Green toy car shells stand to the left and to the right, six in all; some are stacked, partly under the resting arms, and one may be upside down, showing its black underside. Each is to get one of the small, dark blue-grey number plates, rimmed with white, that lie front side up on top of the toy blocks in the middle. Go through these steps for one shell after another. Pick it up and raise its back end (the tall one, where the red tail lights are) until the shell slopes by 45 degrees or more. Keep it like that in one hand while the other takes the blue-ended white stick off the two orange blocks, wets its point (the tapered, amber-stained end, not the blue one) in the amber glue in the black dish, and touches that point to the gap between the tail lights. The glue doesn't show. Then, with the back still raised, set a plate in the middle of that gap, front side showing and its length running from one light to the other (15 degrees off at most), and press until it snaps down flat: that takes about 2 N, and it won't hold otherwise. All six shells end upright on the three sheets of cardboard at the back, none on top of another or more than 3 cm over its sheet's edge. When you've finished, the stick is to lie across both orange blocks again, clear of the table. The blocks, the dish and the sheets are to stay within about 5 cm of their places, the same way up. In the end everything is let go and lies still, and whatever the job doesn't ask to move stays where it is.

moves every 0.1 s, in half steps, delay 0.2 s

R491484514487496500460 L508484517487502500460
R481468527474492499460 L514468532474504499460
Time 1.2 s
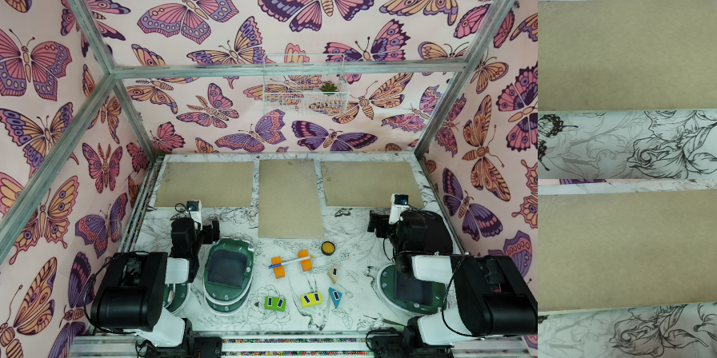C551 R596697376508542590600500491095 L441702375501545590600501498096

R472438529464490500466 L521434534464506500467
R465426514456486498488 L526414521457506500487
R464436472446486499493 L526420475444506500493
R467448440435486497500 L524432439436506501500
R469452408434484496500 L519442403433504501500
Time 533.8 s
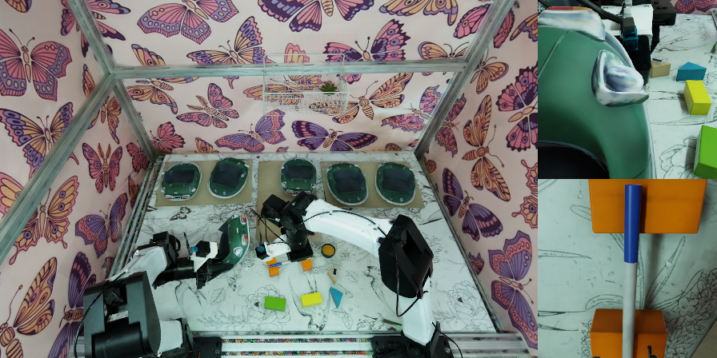C551 R518701339502600500474501597025 L473686329595524520521499402021

R494530505502506503500
R495530504501506502500
R498530501
R500530503
R501528502
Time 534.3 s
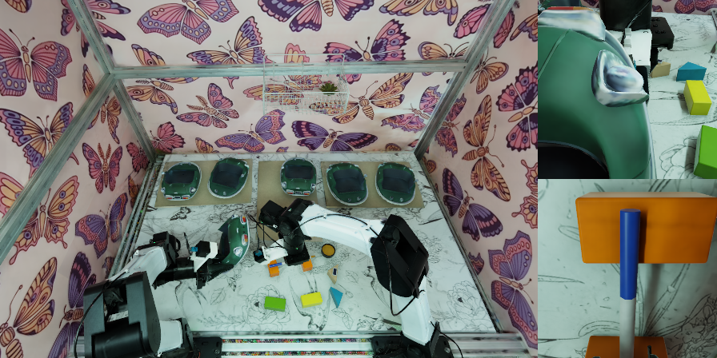C551 R516707339501600500475500597025 L473686329595524520521499402021

R500528503
R500522503
R500516503
R501512502
R503510500
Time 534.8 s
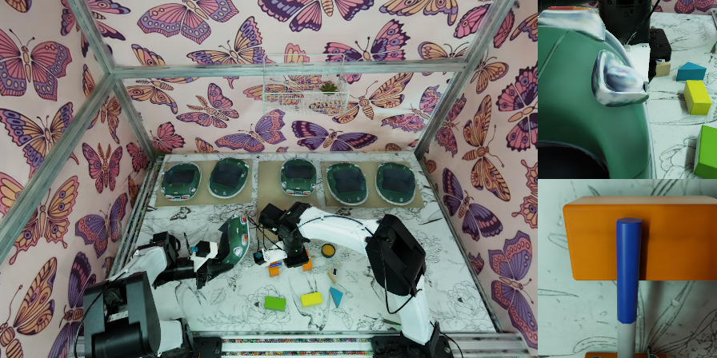C551 R516710339501600500475500597025 L473686329595524520521499402021

R503510500
R503508500
R501506502
R501504502
hold
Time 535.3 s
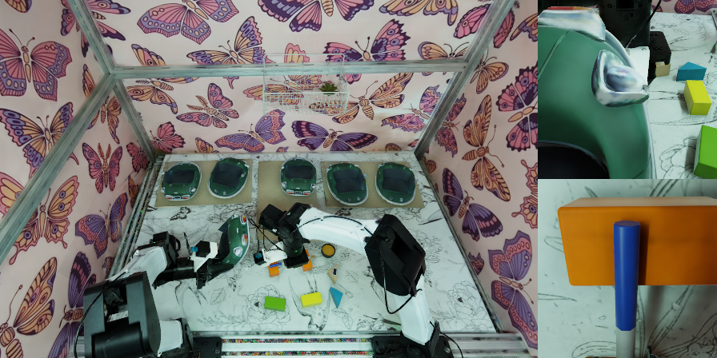C551 R516711339501600501476500597025 L473686329595524520521499402021

hold
hold
hold
R502500499500500500476
R502500499500500500476
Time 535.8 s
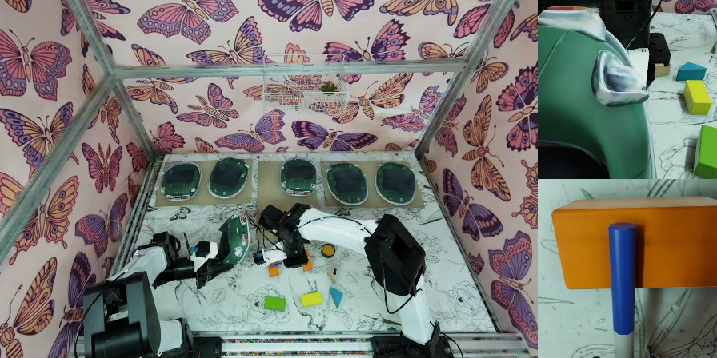C551 R516711339501600501477499597025 L473686329595524520521499402021

R502500499500500500491
R500500500500500500494
R500500500500500500494
R500500500500500500494
R503480500499500506494
R505462504499502511494
R510452507497506525494
R515444513496508538494
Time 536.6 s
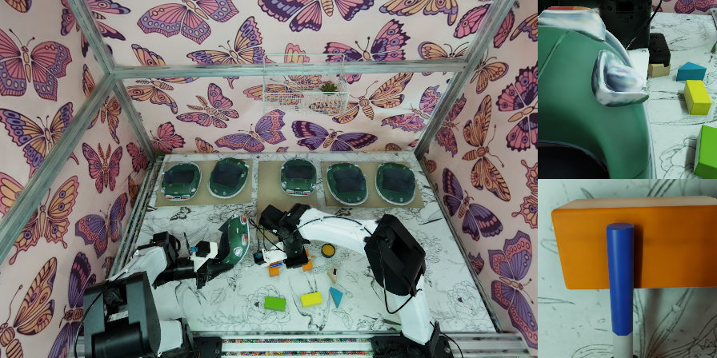C551 R516711339501600500477500597007 L473686329595524520521499402021

R517440522498510550494
R510440530498508557494
R506446534499506561494
R504452535500506563494
R504452535500504563494
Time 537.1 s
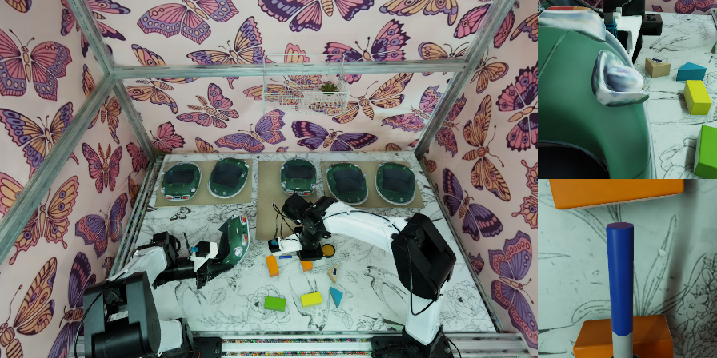C551 R524706342482598497488501599007 L473686329595524520521499402021

R501450534503502560494
R492450529506498551494
R488452524508496547494
R486454521507496542494
R489458519508496540494
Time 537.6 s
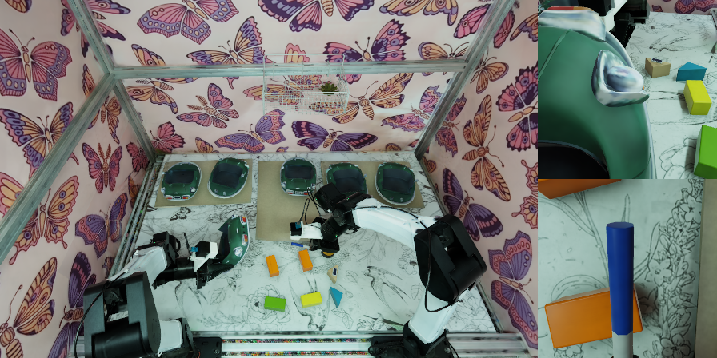C551 R531704348457590496498504600007 L473686329595524520521499402021

R492458519508498534494
R488460514509496528494
R486464511510494523494
R486472508510494520494
R489480509510496520494
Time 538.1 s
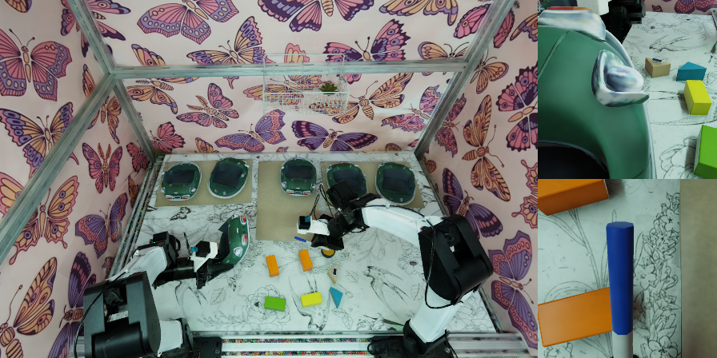C551 R532703350444583496500505600007 L473686329595524520521499402021

R492482509509496518494
R490476510509496516494
R486470511511494514494
R486470508510494513494
R488472507509494511494
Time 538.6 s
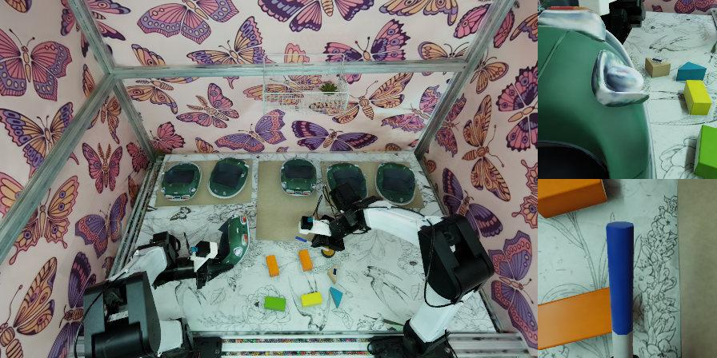C551 R533704351441580497501504600007 L473686329595524520521499402021

R489472506509494511494
R489474506507496510494
R492478506506498508494
R495484506505498504494
R498492504
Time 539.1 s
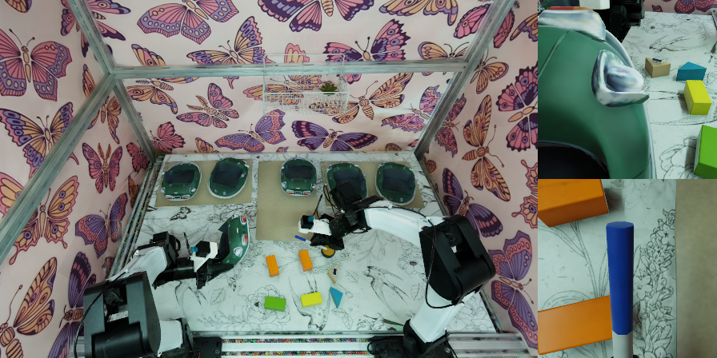C551 R531702351437578497498502600007 L473686329595524520521499402021

R498496504
R500498503
R500498503
R500498503
hold
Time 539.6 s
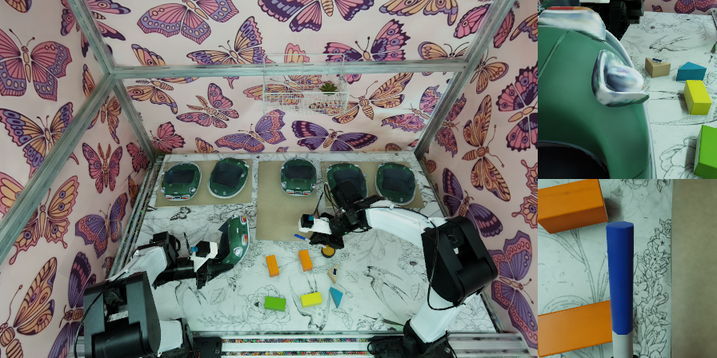C551 R531701351436577498497501600007 L473686329595524520521499402021

hold
R503504498
R502506496
R502504496
R503510498
R503514498
R502518499
R502522499
R503528498
R502532496
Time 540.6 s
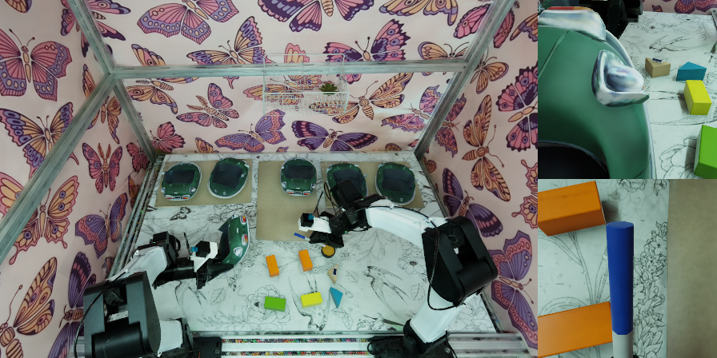C551 R531700352436577499497500600007 L473686329595524520521499402021

R504536495
R502538496
R505536496
R504534495
R504528495
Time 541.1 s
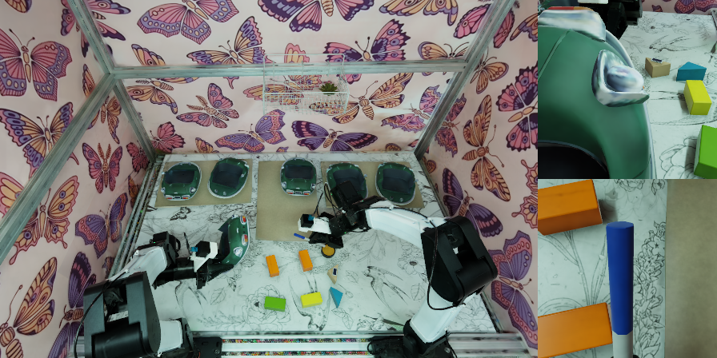C551 R531701352436577500497498600007 L473686329595524520521499402021

R504528495
R504528495
R504528495
R504524495
R502514496
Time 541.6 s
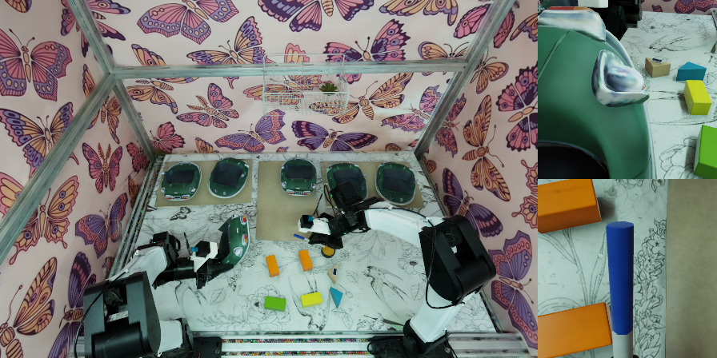C551 R531703352436577499497499600007 L473686329595524520521499402021

R503508498
R503508498
R503508498
R503508498
R503508498
R503508498
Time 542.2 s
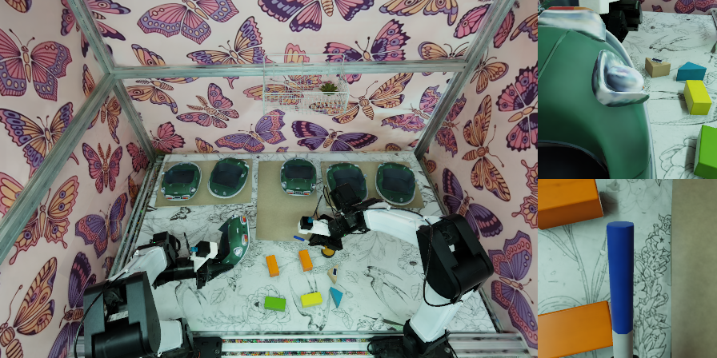C551 R531704352436577499497500600007 L473686329595524520521499402021

R503508498
R503508498
R503508498
R503508498
R503496498
R503486498
R503468498
R503450498
R488424497501504502494
R471400495505506506494
R452386487509510511494 L513502490500508500490
R440384478510510513494 L524504482500514500490
R442394477508512514494 L530506477500518500490
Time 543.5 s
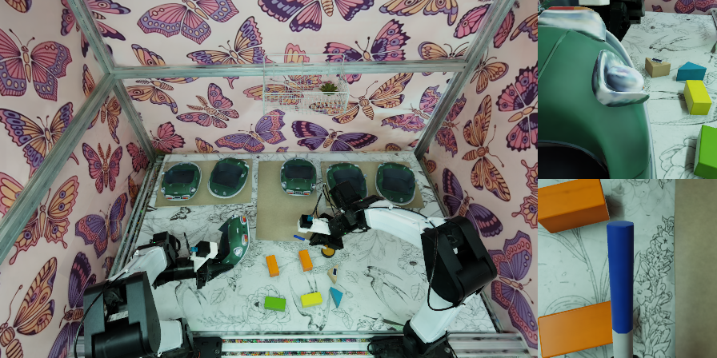C551 R530700350437578498499501600007 L473686329595524520521499402021

R443398478506514518494 L535508473499520498490
R444396480507516520494 L535510470499522498490
R444394480507516522494 L534512472500522500490
R447392473505516524494 L534512472500522500490
R450392471504516525494 L532512470500522500490
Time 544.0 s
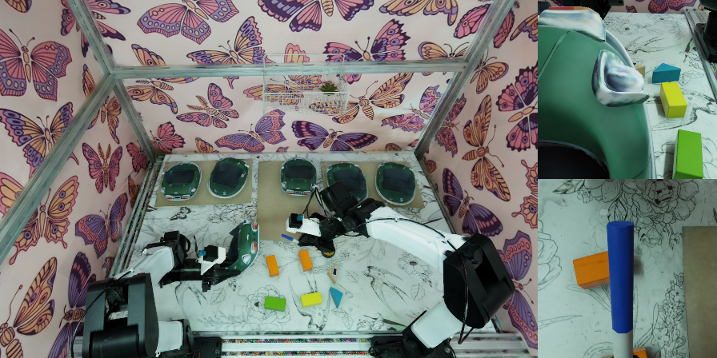C551 R520687343433574502502499600007 L479687325597524507508499400021

R454396472504516525494 L531514471500520500490
R465414481506512521494 L521512481499514498490
R473422485505512519494 L511510491499506498490
R477428487503510518494 L503506500
R478428484503508518494 L501504502
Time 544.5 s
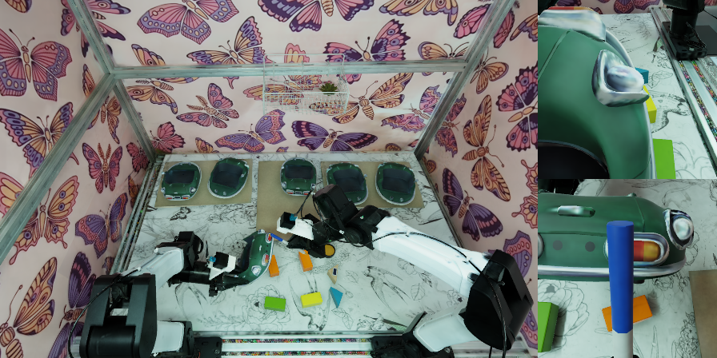C551 R512675337427568507508499600007 L485688319597524494494500400021

R481428485505506519494
R483430488505506519494
R486434491506506518494
R486438491505506516494
R486440491507504515494
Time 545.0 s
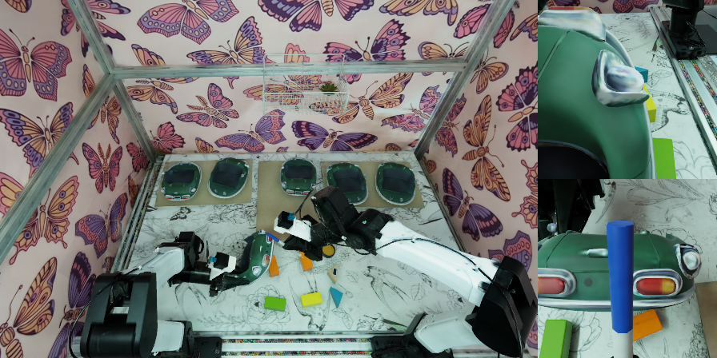C551 R509671334425565508512501599007 L485688319597524494494500400021

R487442490507504515494
R488440491507504515494
R491442494507502515494
R493448498508502514494
R494450499508502514494
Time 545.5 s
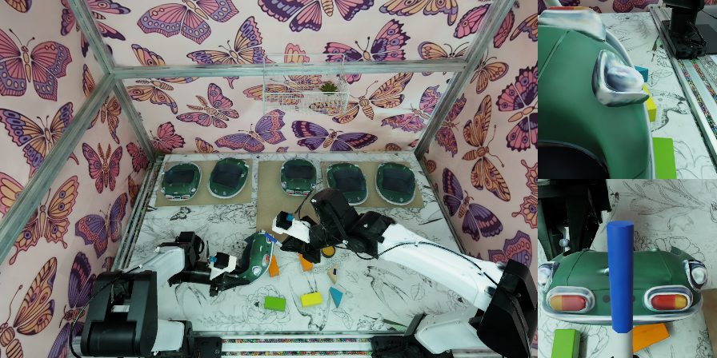C551 R507668332423564509513502599007 L485689319597524494494500400021

R494450499508502514494
R494452499507502512494
R494454499507500512494
R494458499507500510494
R496468501506500508494
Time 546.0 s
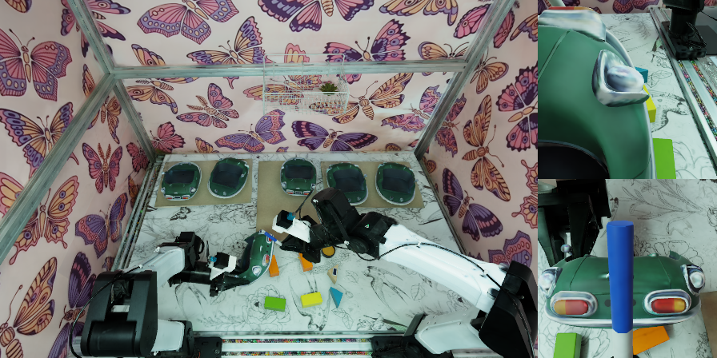C551 R507666332422562510514502599007 L485689319597523494494499400021

R494478502504500505494
R495484504
R497490502
hold
hold
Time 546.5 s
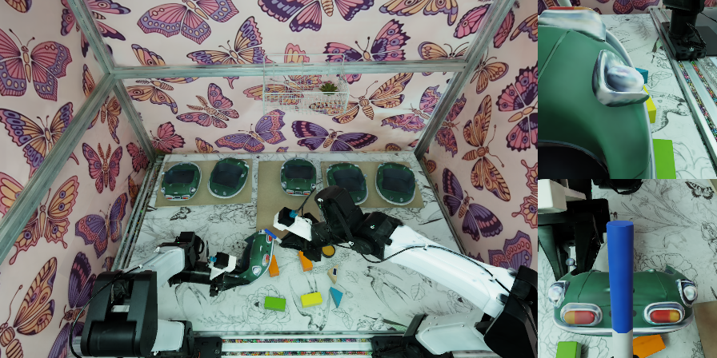C551 R506662331420559512514500599007 L485689319597523494494499400021

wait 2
R487478503502500516494
R474454505504498532494
R462434504505498546494
R459428499505496552494
R457448500503496540494
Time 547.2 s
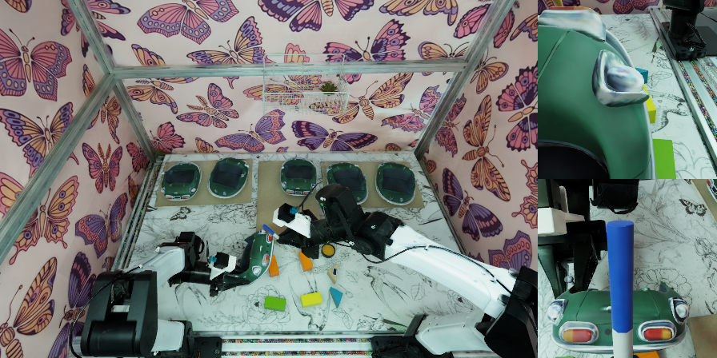C551 R504658333416552513515499599007 L485689319597523494494499400021

R458464502502496529494
R463484501501496517494
R468502504496498508494
R476510505
R479510506
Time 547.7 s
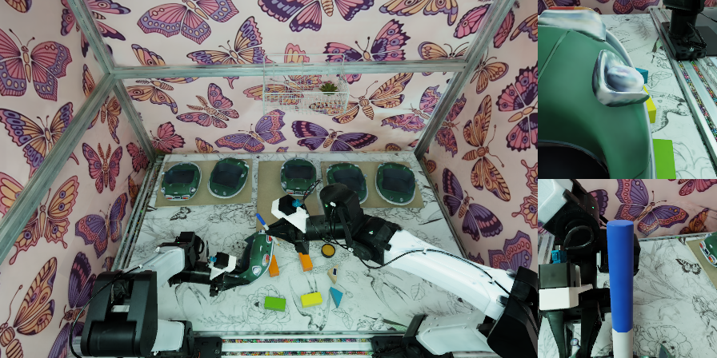C551 R497648333406533514514499599007 L485689319597523494494499400021

R480508507
R479510509
R480514510
R486512511
R490508510
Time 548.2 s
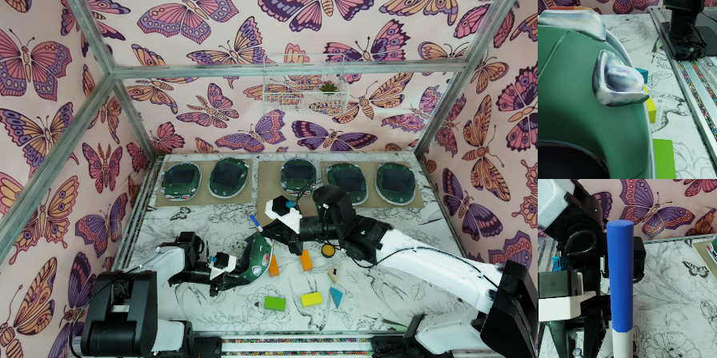C551 R494650333406532512513501599007 L485689319597523494494499400021

R494504509
R494504509
R496506508
R495506506
R495506506
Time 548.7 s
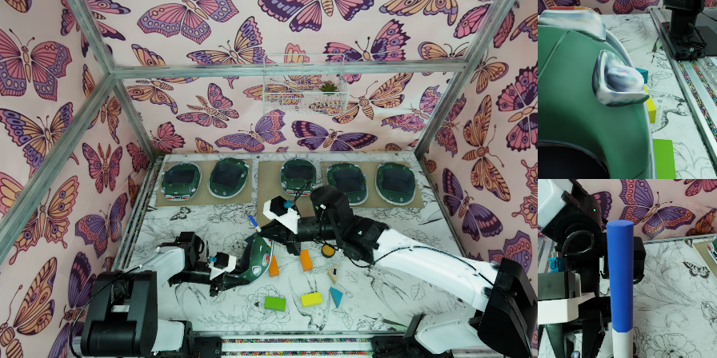C551 R493650333406532512513501599007 L485689319597523494494499400021

R496504505
hold
hold
hold
hold
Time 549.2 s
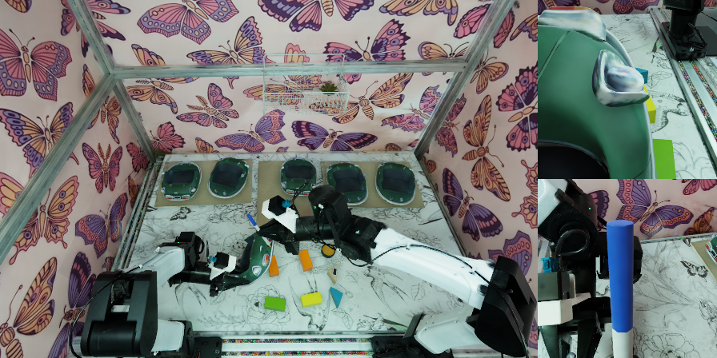C551 R492651334406532513514501599007 L485689319597523494494499400021

hold
R499506498
R496512498
R494512499
R494520499
R494526499
R496526498
R498524497
R502524496
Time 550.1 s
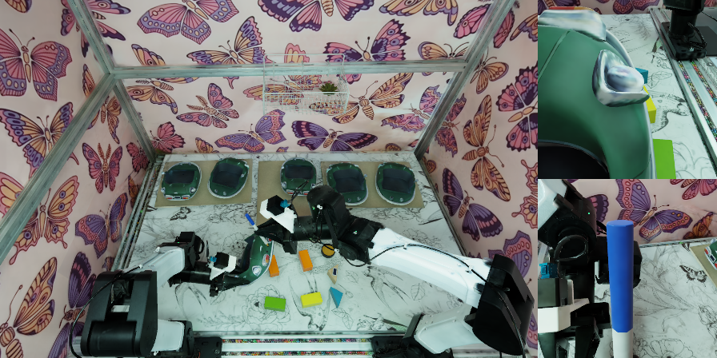C551 R491651334406530513514500599007 L485689319597523494494499400021

R505524496
R505526496
R505526496
R505522496
R502514499
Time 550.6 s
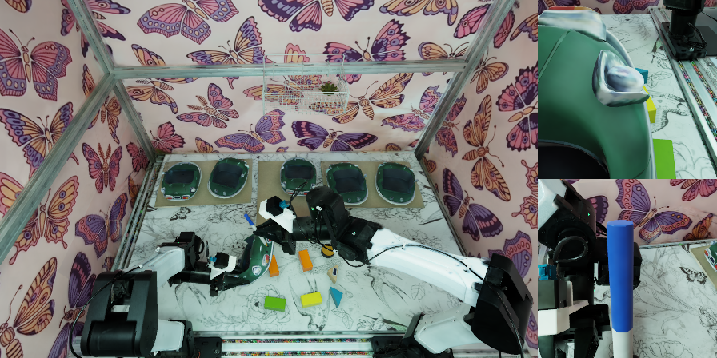C551 R490651334406530513514500599007 L485689319597523494494499400021

R502506499
R500504500
R500506500
R500504500
R500504500
R500504500
R500504500
R500504500
R502504499
R500504500
R500504500
R513488497498500484494
R526474495497500470494
R546478498496500455494
R561486501499500450494
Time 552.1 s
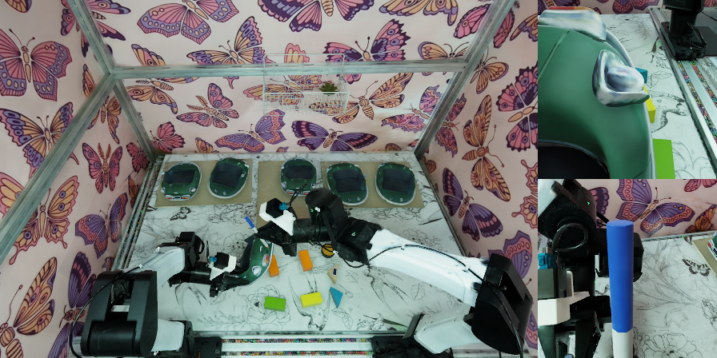C551 R491653334407535513514501599007 L485689319597523494494499400021

R570536506500498447494 L489498511500494500490
R574576514501498446494 L480496523500486500490
R565584516502498453494 L475494527500484500490
R562574515504496456494 L468490534503478500490
R561562514508494461494 L464488535503478500490
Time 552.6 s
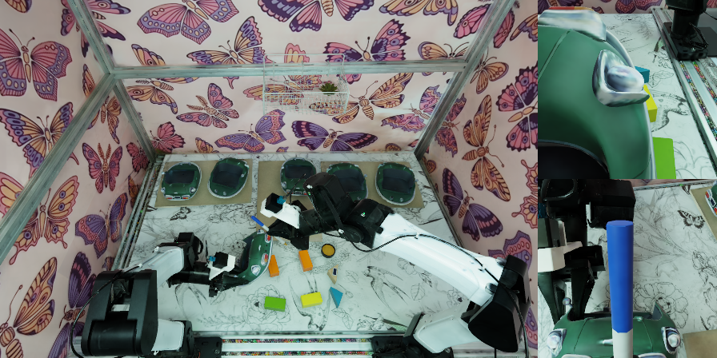C551 R500655335420559512514499599007 L484689320597523496497498400021

R559556515510492464494 L464488535503478500490
R563556513508490464494 L460484536504476502490
R567560509505488461494 L456484538504474502490
R565558506503488465494 L458482537507476502490
R557562502501484459494 L472484526504484502490
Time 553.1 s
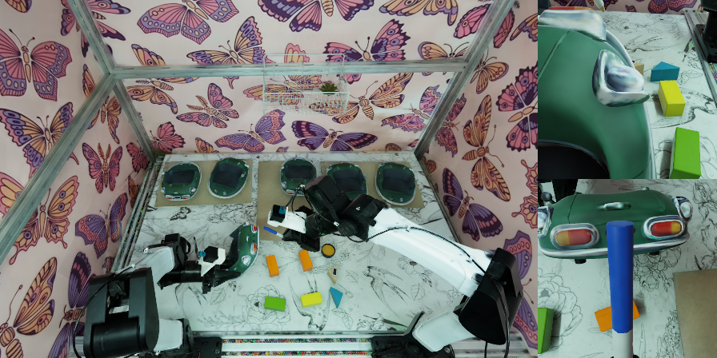C551 R510669338436576512511494599007 L478688325597523511512497401021

R548566501499482456494 L485488517504492502490
R528570501498478451494 L493490510
R509562506499476450494 L493490510
R495552504501474452494 L493490510
R492550499501472452494 L493490510
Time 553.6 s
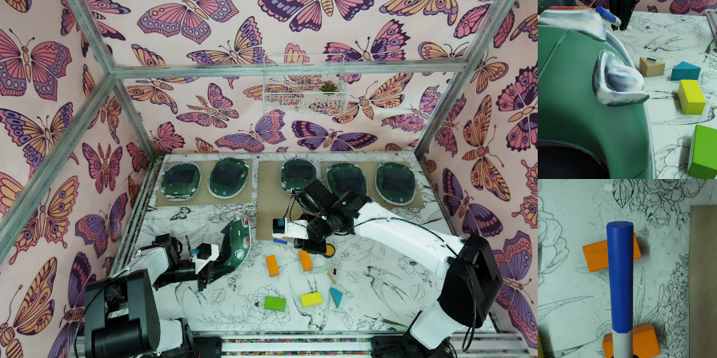C551 R518685340458591506502495600007 L474687328596523518519498402021

R498552494501472452494 L493492508
R505552494499472450494 L496494505
R510548493500476457494
R514540492499478463494
R517522492501484474494
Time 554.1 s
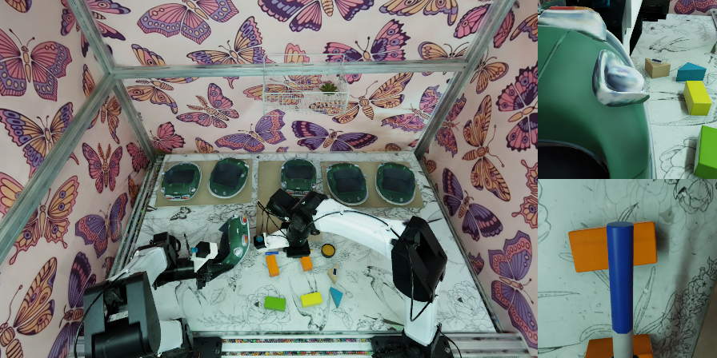C551 R512700341488599501483497599007 L473686329595523520521499402021

R515512496501488484494
R510508497500492490494
R509510498498494494494
R508510497498494494494
R508512494498494497494
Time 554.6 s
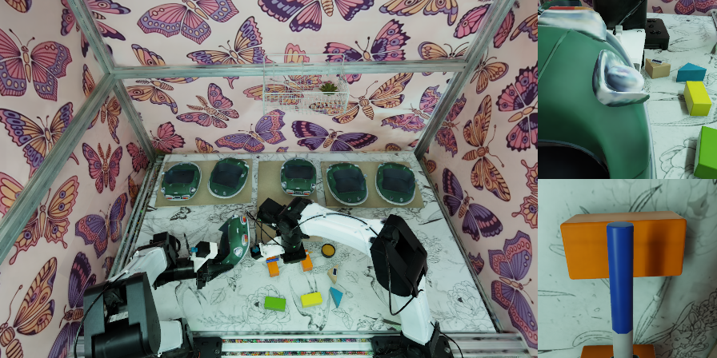C551 R513705341497600501478498598007 L473686329595523520521499402021

R510514493496496495494
R508516491496496495494
R507514492498496497494
R507516492498496497494
R508510494496496495494
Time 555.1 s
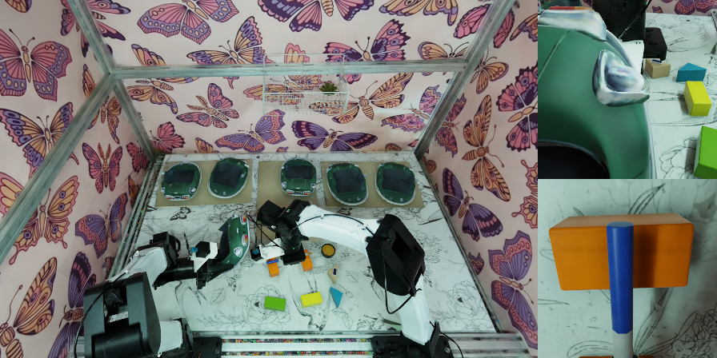C551 R513708341498600502478498597007 L473686329595523520521499402021

R506504495498496497494
R505500494498496497494
R507498492498496497494
R510496493496496495494
R508496491496496495494
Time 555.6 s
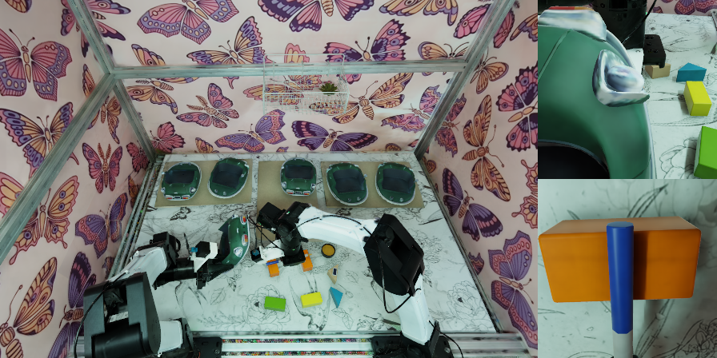C551 R513710341498600502478498597007 L473686329595523520521499402021

R508496491496496495494
R507496492
R505496496
R502496499
hold
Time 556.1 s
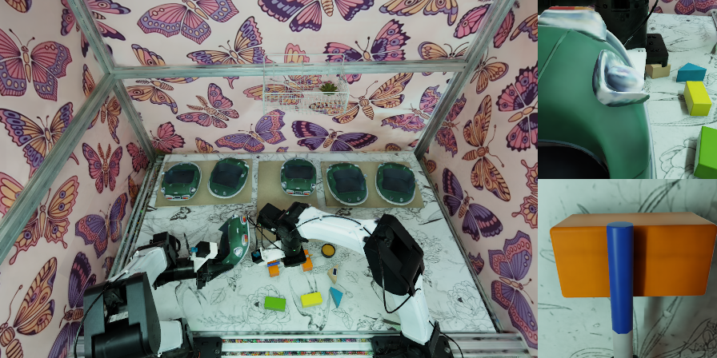C551 R514710340499600501476499597007 L473686329595523520521499402021

R497496502
R495496504
R495498504
hold
hold
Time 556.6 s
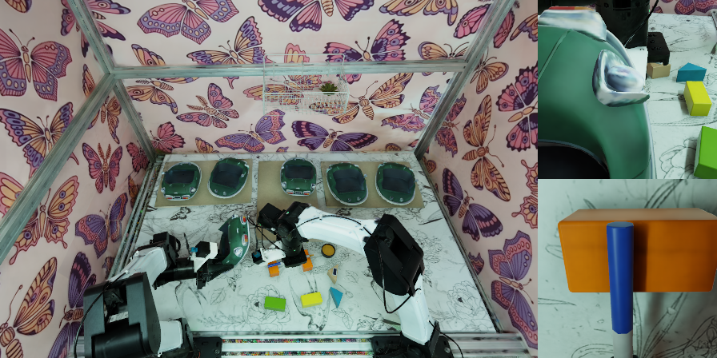C551 R515710340500600500476500597007 L473686329595523520521499402021

hold
R498504501
R497510502
R497510502
R498510501
R498508501500500500518
R500506500500500500518
R500506500500500500515
R500504500
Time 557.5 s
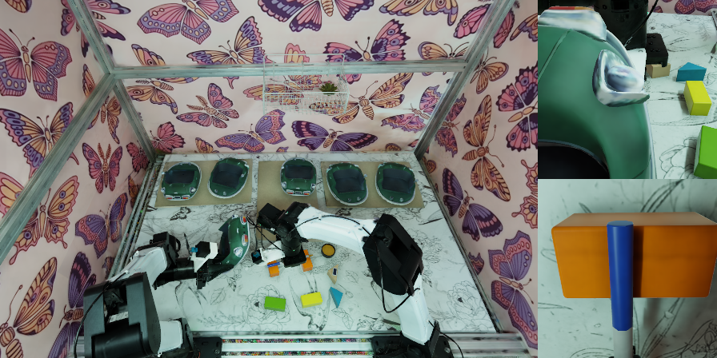C551 R514711340500600500476500597016 L473686329595523520521499402021

R500504500
R502504499
R502478499
R502452499
R503434498500504500500
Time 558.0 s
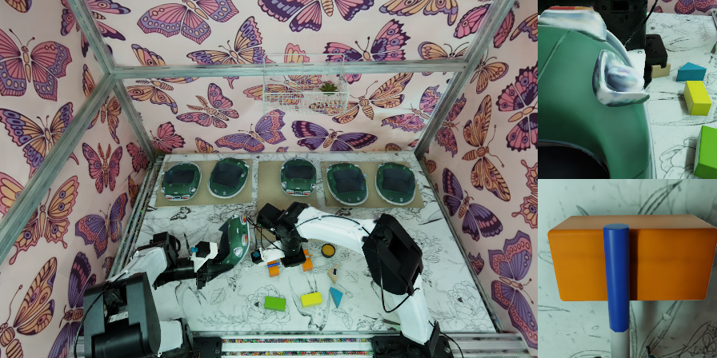C551 R514711340499600500476499597023 L473686329595523520521499402021

R506422498500508500500
R520436493499524498500
R530446490499538498500
R537456492500550500500
R538462494502558499500
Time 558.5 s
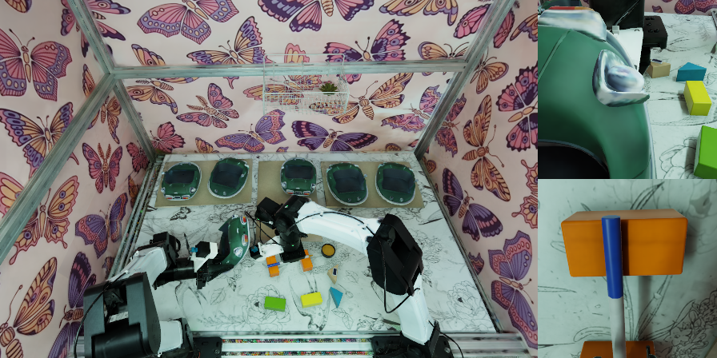C551 R514704340500600500479500598023 L473686329595523520521499402021

R542470493502562499500
R544476494502566499500
R544478494502566499500
R539476498503566500500
R537474499504566502500
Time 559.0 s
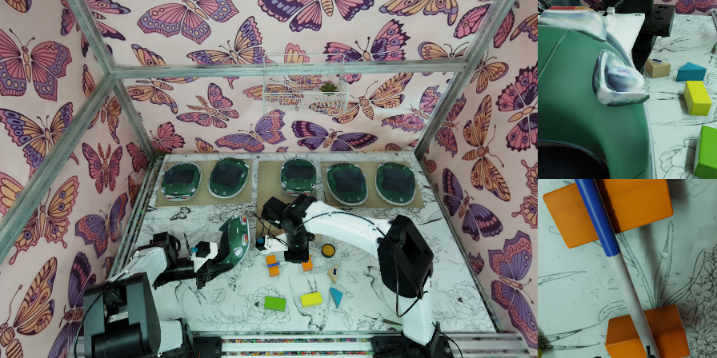C551 R519702338503600499510501600023 L473686329595523520521499402021

R537476499504566502500
R537476499506566501500
R534478499507566502500
R533480497507566502500
R533480497507568502500
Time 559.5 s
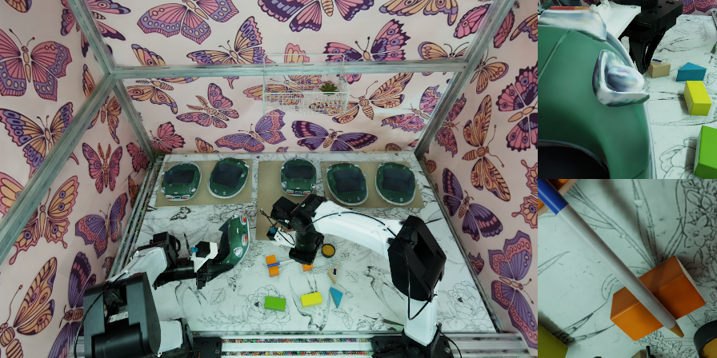C551 R526701337504600497544500590023 L473686329595523520521499402021

R533480500507568502500
R533480500507568502500
R533482500508566501500
R532482498508566501500
R533484497508566501500
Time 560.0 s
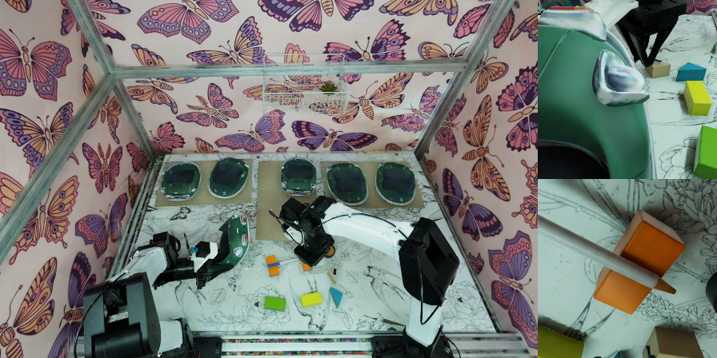C551 R532701336505600496574499568023 L473686329595523520521499402021

R533484497508566501500
R534484499508568501500
R534484499510568500500
R533486497510566500500
R535488496510566500500
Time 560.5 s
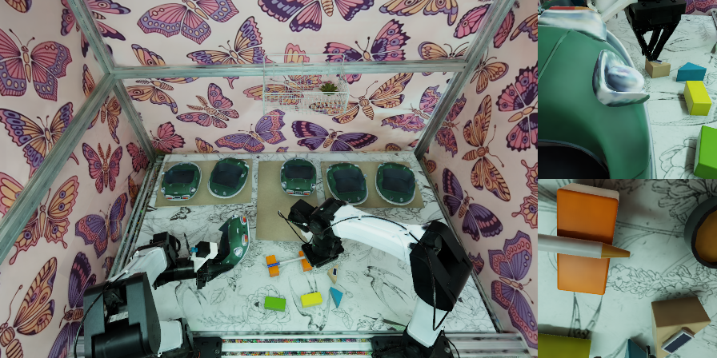C551 R537701334506600496593496537023 L473686329595523520521499402021

R533488497510564500500
R530488500510558500500
R526488501510550500500
R524488502508546501500
R526488501507544500500
